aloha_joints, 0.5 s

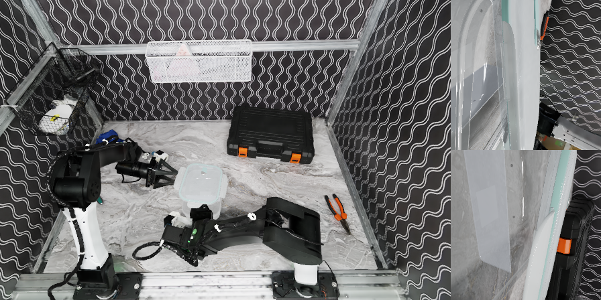R joints 79 104 61 -31 61 -18, 215 9 110, 88 -4 -47, 46 -4 89, 7. L joints -3 119 77 -59 74 0, 340 131 115, -9 -96 -27, 20 -29 94, 51. Camera -156 -72 869, 64 1 -77, -1 -100 -2
[-0.046, 2.084, 1.337, -1.034, 1.286, -0.006, 0.55, 1.375, 1.816, 1.070, -0.536, 1.071, -0.315, 0.08]

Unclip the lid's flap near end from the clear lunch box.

[-0.046, 2.084, 1.338, -1.034, 1.286, -0.005, 0.56, 1.377, 1.819, 1.078, -0.503, 1.088, -0.306, 0.03]
